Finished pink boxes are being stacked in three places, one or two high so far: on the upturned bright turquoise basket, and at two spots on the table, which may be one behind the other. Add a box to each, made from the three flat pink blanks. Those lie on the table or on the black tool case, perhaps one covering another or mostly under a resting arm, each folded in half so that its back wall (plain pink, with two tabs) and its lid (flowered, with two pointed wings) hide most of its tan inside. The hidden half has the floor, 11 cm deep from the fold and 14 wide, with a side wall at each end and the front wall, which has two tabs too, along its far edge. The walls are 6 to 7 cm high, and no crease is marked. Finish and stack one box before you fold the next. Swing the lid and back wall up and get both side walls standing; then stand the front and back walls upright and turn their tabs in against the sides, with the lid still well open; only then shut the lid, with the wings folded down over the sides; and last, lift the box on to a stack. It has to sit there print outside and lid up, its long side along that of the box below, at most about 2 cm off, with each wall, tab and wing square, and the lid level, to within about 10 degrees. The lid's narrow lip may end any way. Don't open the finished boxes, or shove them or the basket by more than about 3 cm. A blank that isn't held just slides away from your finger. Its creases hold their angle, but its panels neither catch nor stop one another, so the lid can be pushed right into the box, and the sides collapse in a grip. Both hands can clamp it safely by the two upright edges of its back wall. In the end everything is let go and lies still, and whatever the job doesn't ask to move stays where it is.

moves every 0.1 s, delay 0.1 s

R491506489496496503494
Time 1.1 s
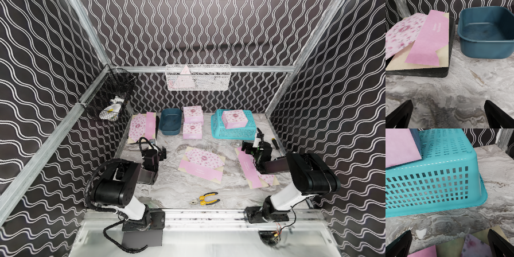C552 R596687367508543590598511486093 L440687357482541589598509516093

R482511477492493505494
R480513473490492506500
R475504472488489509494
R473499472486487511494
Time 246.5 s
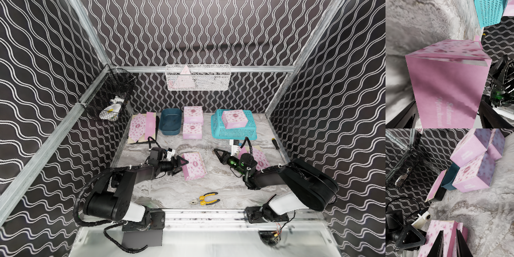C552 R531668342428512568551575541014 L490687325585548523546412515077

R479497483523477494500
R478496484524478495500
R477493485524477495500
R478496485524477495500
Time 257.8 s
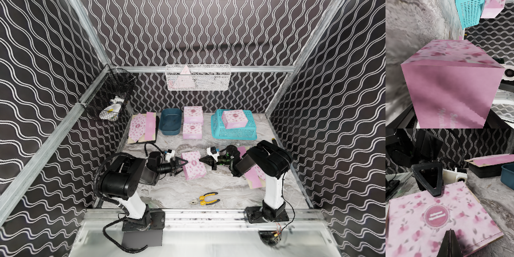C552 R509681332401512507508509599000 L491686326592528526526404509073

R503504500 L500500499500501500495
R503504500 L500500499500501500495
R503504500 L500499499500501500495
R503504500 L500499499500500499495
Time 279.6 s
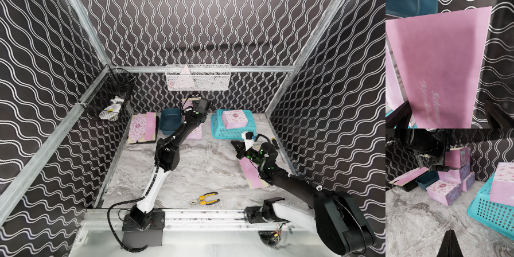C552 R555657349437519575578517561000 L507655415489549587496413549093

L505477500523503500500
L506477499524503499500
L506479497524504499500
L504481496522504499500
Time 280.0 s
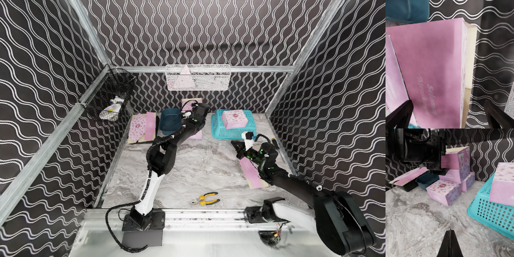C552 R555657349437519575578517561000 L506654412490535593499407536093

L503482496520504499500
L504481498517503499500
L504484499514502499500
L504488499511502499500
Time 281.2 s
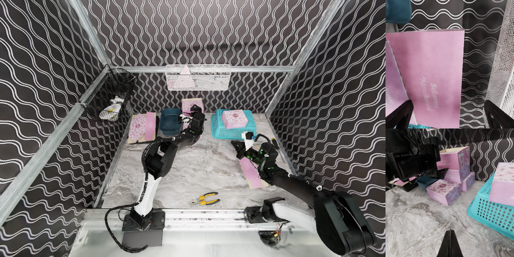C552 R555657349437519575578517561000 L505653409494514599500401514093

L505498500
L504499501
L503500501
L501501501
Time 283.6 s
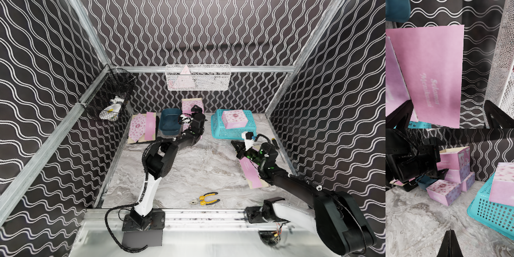C552 R555657349437519575578517561000 L506655407495514599501401514093

L482476485506522496500
L473466488509525494500
L469467489510526494500
L473472487509528495500
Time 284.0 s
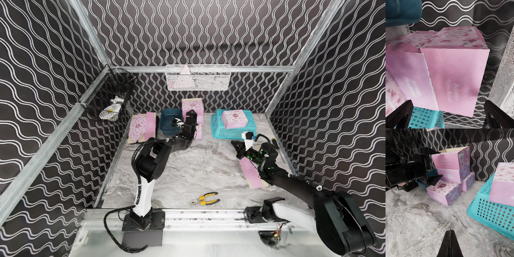C552 R555657349437519575578517561000 L499659403513517598503401517093

L479479488508530496500
L483482488508532496500
L482482490509532496500
L481483490509533496500
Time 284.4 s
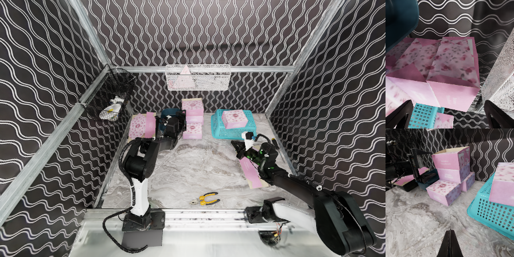C552 R555657349437519575578517561000 L487659402536514592502401515093

L481486490509533497500
L483494491507533498500
L493501503506533499500
L502503513506533499500
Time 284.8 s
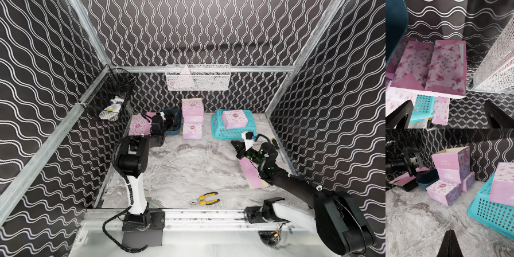C552 R555657349437519575578517561000 L477657403559508580500400510093

L509502517505533499500
L511504514503530499500
L508505506501524500500
L503505504500519500500
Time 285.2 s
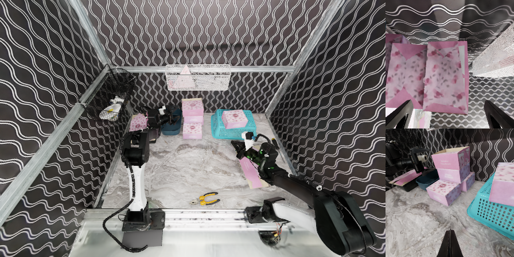C552 R555657349437519575578517561000 L478657411579502561500400503093

L500504503499515500500
L497503505499512500500
L496504505498509499500
L495505505498508499500
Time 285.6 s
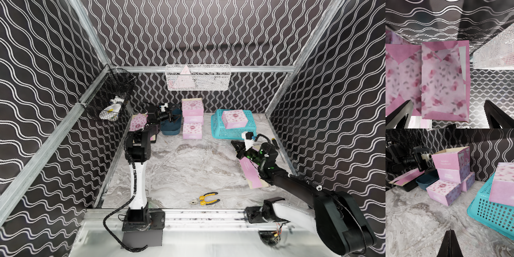C552 R555657349437519575578517561000 L479657414587501549501400501093

L495506505498507499500
L494506505497506499500
L494505505497506499500
L494504503497504499500
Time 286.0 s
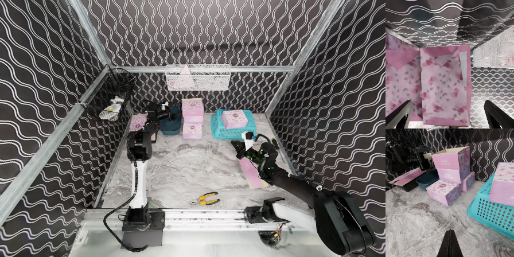C552 R555657349437519575578517561000 L480657417590500543500400500093

L494504501497503499500
L494505498496501499500
L494504499497501499500
L494504499497500499500
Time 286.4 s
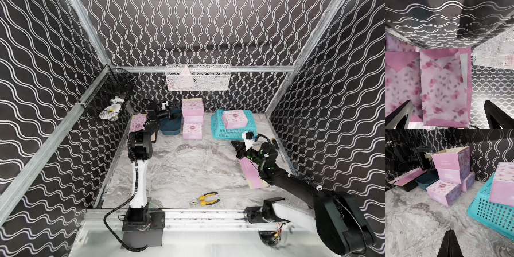C552 R555657349437519575578517561000 L480657417591500540500400500093

L494504500
L494504500
L496504500
L499503500
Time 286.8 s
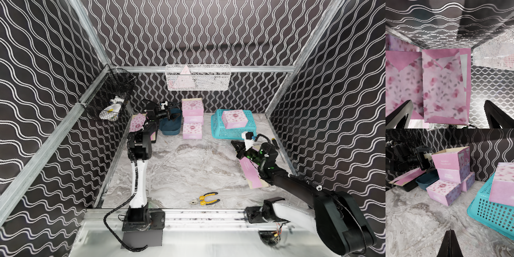C552 R555657349437519575578517561000 L478658417591500541500400502093

L501503499
L502502499
L502502499
L502502500
L502502500
L502501499
L501501500
L501501499
L501501500
L506501502
L509500504
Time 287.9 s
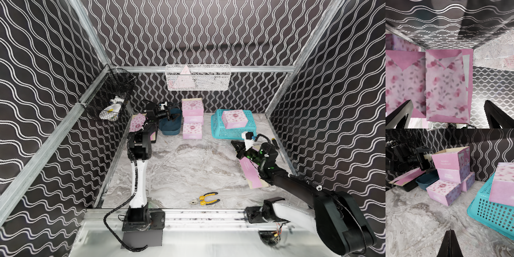C552 R555657349437519575578517561000 L478658417591501541499400503093

L511500506
L510497506
L510493506
L508490506503498501500
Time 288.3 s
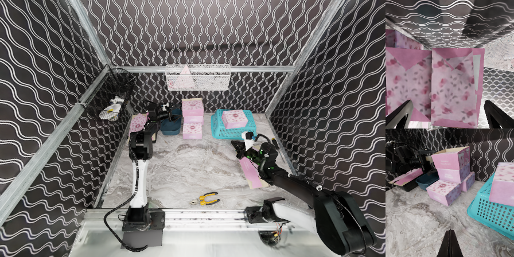C552 R555657349437519575578517561000 L480661417592502539499400505093

L507489508503498501500
L506490507503498501500
L506489507504498501500
L506491506504498501500
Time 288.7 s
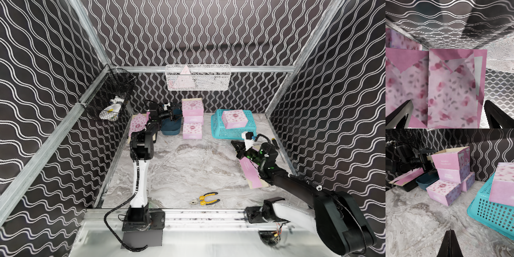C552 R555657349437519575578517561000 L483660418592502539499400506093

L504492506504498501500
L502491505504498501500
L501492505504498501500
L500492505504498501500
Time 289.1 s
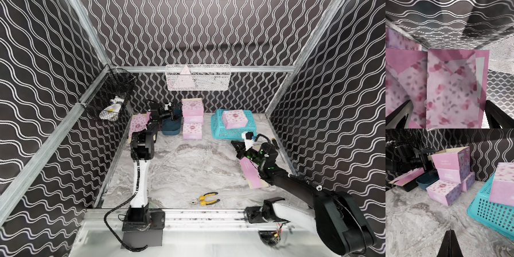C552 R555657349437519575578517561000 L484660418592502540499400507093

L500491504504499501500
L500492504504499501500
L501495502
hold
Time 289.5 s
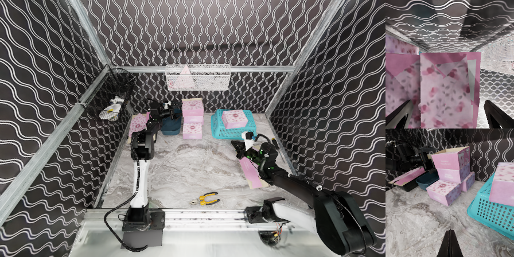C552 R555657349437519575578517561000 L484658419591501541500400503093

hold
hold
hold
hold
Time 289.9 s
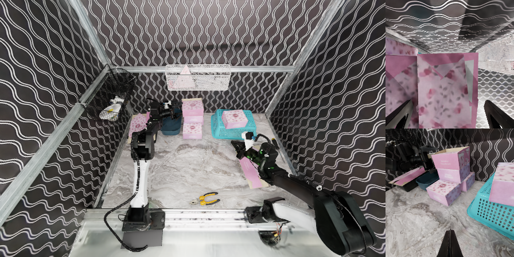C552 R555657349437519575578517561000 L484658419591501541500400502093

hold
L499501500500500499495
L500501500500500499495
L500500500500500499495
L500499500500500499495
L499497499500500500495
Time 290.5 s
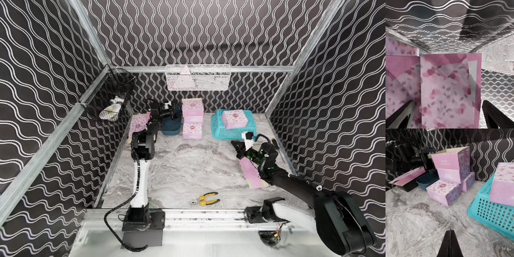C552 R555657349437519575578517561000 L484659419591501541500400503087

L500498499500500500495
L500499499500500500495
L499499500500500500495
L499498500500500500495
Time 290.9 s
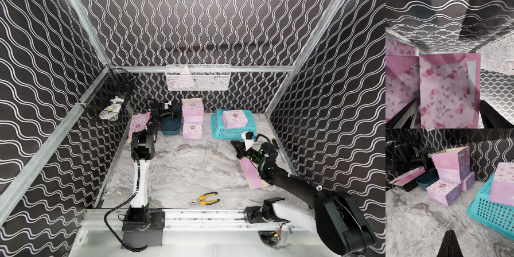C552 R555657349437519575578517561000 L484659419591501541500400502080

L500499500499500500495
L500499499499500500495
L499499500499500500495
L500499499499500500495
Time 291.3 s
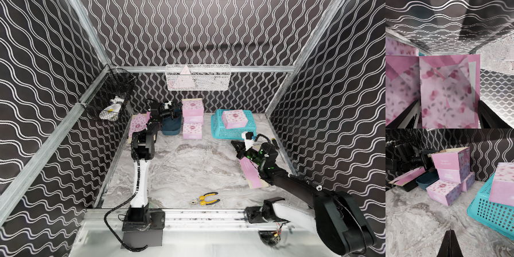C552 R555657349437519575578517561000 L484659419591501541500400502073

L500499499500500500495
L500499499500500500495
hold
L500498500
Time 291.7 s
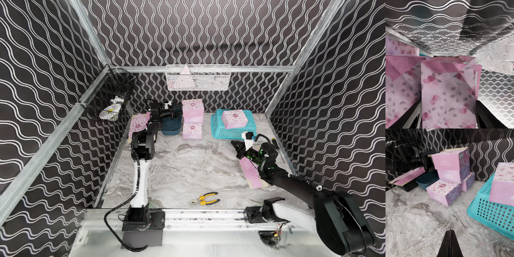C552 R555657349437519575578517561000 L484659419591501541500400503067

L500497500
L500497500
L500497500
L500497500
L500497500
L500498500
L500498500
L500498500
L500498500
L500498500
L500498500
L500498500
L500498500
L500498500
L500498500
L500498500
L500498500
L500498500
L500498500
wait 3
L500498500
L500498500
L500498500
hold
hold
L500498500500500500527
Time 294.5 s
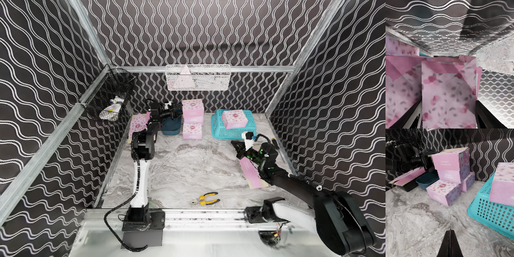C552 R555657349437519575578517561000 L484659419591501541500400503066

L500498500500500500527
L500498500500500500516
L500498500
L500497500
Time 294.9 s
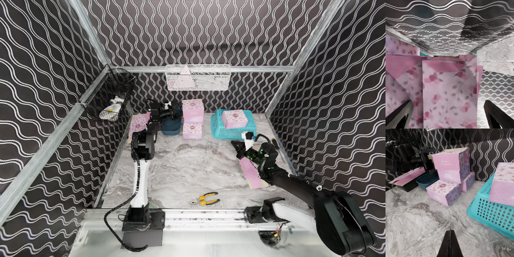C552 R555657349437519575578517561000 L484659419591502541500400504093

L500497500
L495497497
L491496493
L488497490
L485500490
L483503491
L485505492
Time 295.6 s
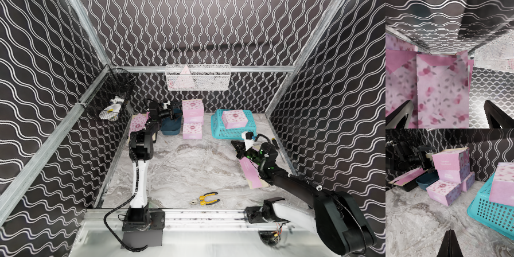C552 R555657349437519575578517561000 L482657417591501542500400503093

L488506492
L490505491
L491503491
L491503491
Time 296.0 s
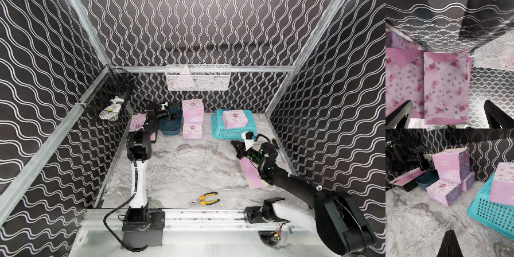C552 R555657349437519575578517561000 L479658416591502542500400504093

L492503493
L494503495
L496504496
L497504496
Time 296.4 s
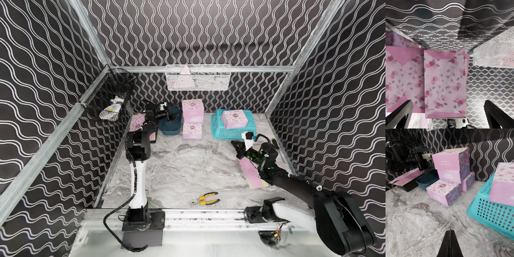C552 R555657349437519575578517561000 L477657415591501542500400503093

L497505496
L497505496
L497504497
L498502498
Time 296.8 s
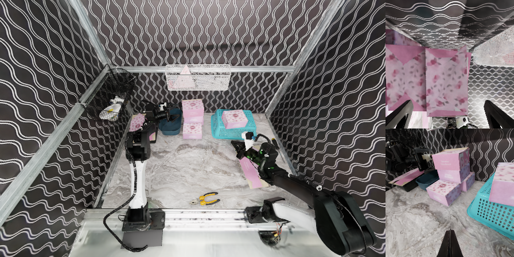C552 R555657349437519575578517561000 L477658415591501541500400503093

hold
hold
hold
hold
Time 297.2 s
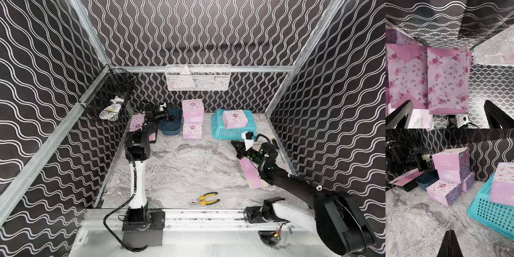C552 R555657349437519575578517561000 L476658414591501541500400503093

hold
L490505491497495503493
L479510482495490506493
L473510480495488507495
L467507481497485509491
L466510480496483511492
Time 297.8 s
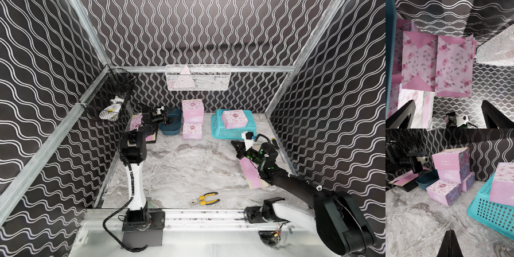C552 R555657349437519575578517561000 L471660407588507546503400509085

L471516479494484510500
L471517478493484511491
L469518478493484512491
L471519479492485511495
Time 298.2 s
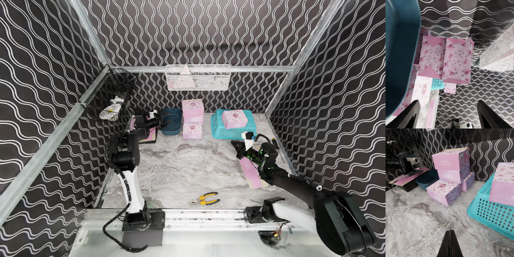C552 R555657349437519575578517561000 L462660399579516559510402514073

L469518478492484511492
L468519476491483512492
L471520477491485511500
L468519476491484511492
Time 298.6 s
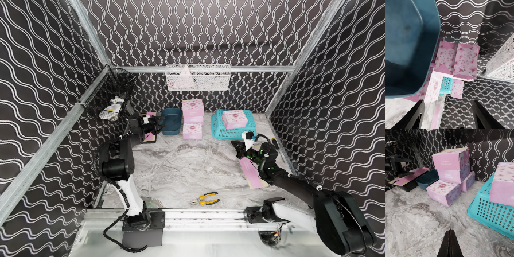C552 R555657349437519575578517561000 L453662391568527568516404522063

L467521474491484512492
L470522475490485511495
L469521474490485511491
L467521473489484511492
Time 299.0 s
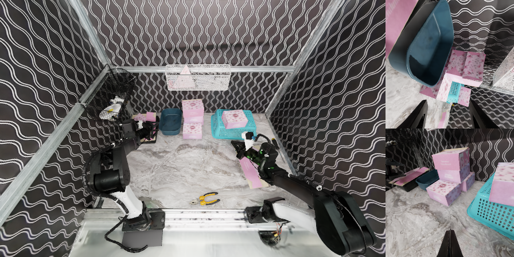C552 R555657349437519575578517561000 L444663382554537576521407530053

L470522473489485510500
L468522472489484511492
L468522471489485511492
L470522473488486510495
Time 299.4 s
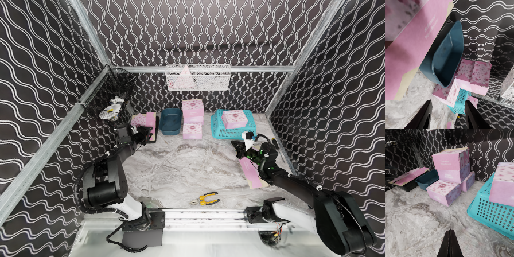C552 R555657349437519575578517561000 L435665374538546580524411539042

L471521475489487509491
L476520479490488508491
L480522480490490507495
L483520483490492506500
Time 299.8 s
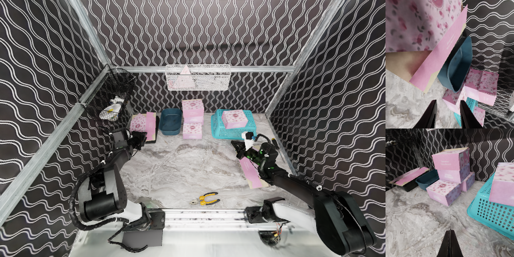C552 R555657349437519575578517561000 L428667367524552582525415547031

L484517486491493506500
L486516487492494505500
L488516488493495504500
L492516491493496503500
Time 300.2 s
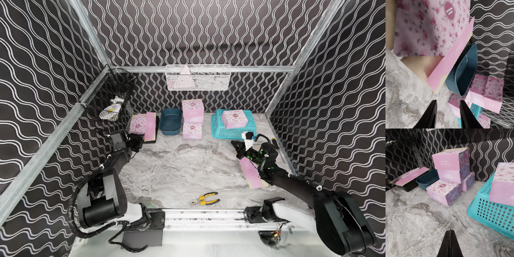C552 R555657349437519575578517561000 L424668364517556581525418552031

L496517495494498502500
L499519498495499502500
L502520499495499502500
L502518500495500502500
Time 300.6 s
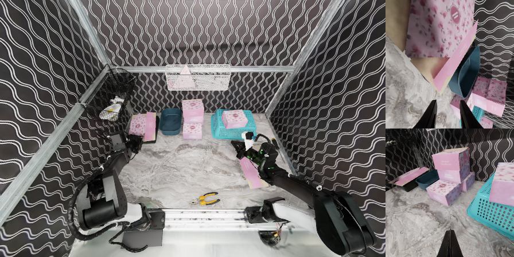C552 R555657349437519575578517561000 L423669363514558580525419554031

L500515501496499501500
L500513501497500501500
L500513501497500501500
L500514501496500501500
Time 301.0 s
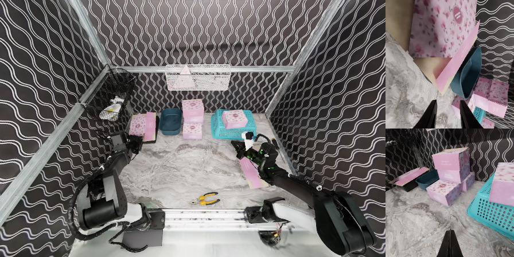C552 R555657349437519575578517561000 L423670363513558580525420554031

L500514501496500501500
L500513501496500501500
L500511501497500500500
L499506500
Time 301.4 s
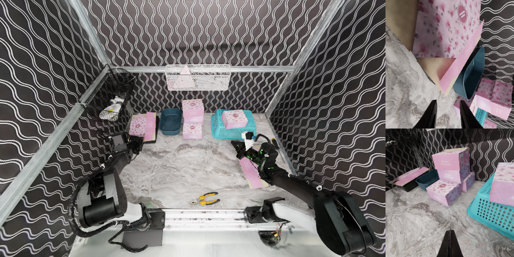C552 R555657349437519575578517561000 L423672363513560579525421556031

L499501500
L500500500
hold
L499499503500502500500
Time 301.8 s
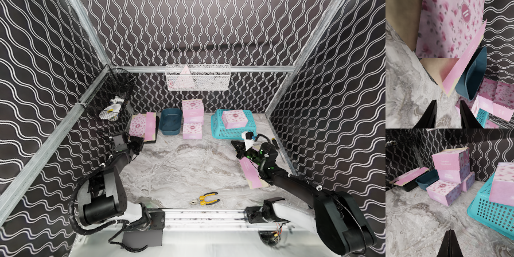C552 R555657349437519575578517560000 L423673363513561578525422557031

L498499505500504500500
L497504508500503500500
L497506511501503500500
L498507509
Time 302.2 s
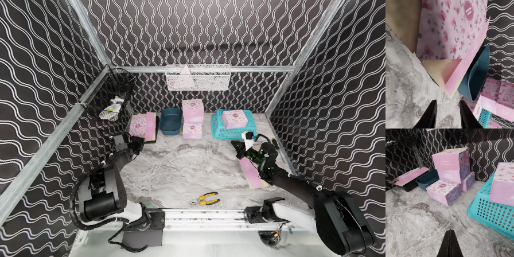C552 R555657349437519575578517560000 L423676363514562577527423558031

L499504508503502499500
L500499509504501500500
L502498509503501499500
L503499512
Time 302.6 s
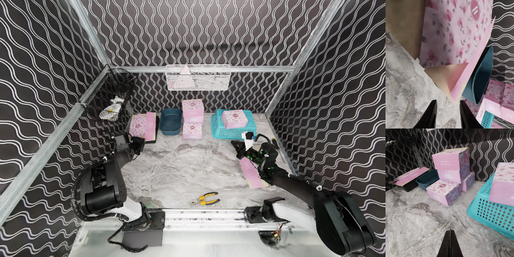C552 R555657349437519575578517560000 L422679365514562577527423557031

L502498516
L503495521
L502492524503500499500
L503484516503499499500
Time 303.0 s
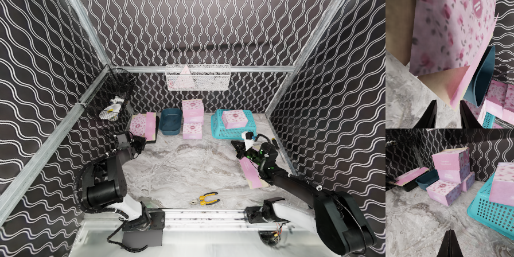C552 R555657349437519575578517560000 L423681369516563576528423557031

L504479509
L504475507
L503471507
L502469508
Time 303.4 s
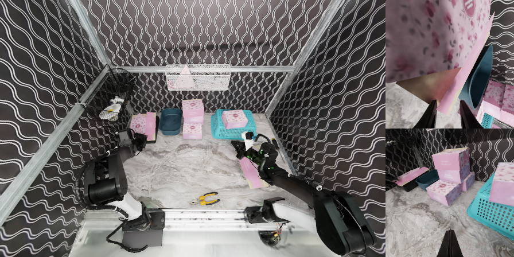C552 R555657349437519575578517560000 L425679372516563576529423557031

L501470508502498499500
L501475506
L501479505
L501482503
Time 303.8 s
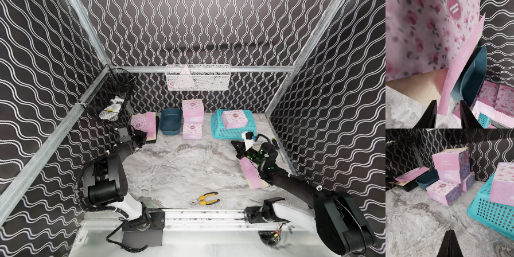C552 R555657349437519575578517560000 L425674374515562577529423557031

L501484502
L500487500502499499494
L499490498502499499494
L498492497
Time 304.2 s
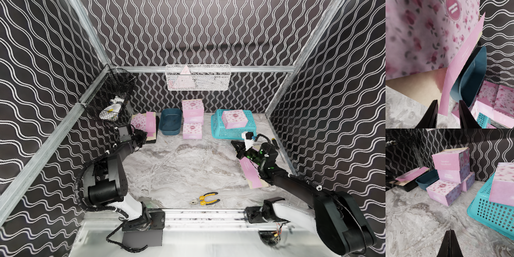C552 R555657349437519575578517560000 L425674374516563576529423557027

L497494495
L498497494
L498496494
L498492496503499499500
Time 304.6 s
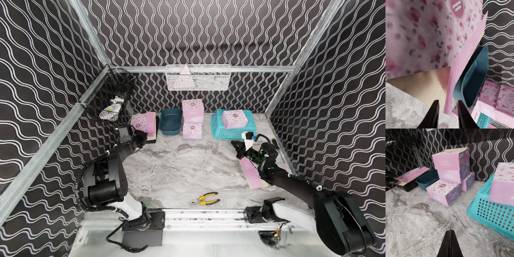C552 R555657349437519575578517560000 L426675373516563576528424558025

L497489498504499499500
L497488499504499499500
L498488499503499499500
L498488499503499499500
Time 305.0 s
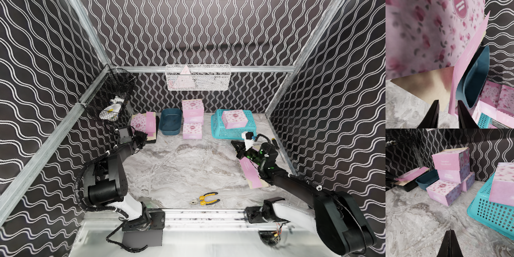C552 R555657349437519575578517560000 L425676373515563576528423558025

L499490499
L500494499
hold
L501502499
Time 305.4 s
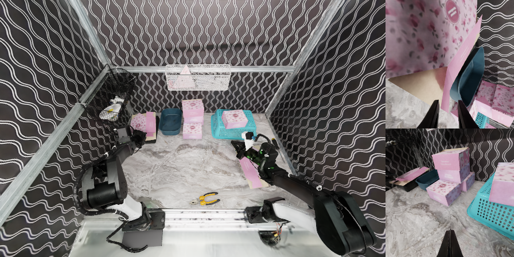C552 R555657349437519575578517560000 L425673373515561578528422556025

hold
hold
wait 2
L501501506501499496500
L503502511501498492500
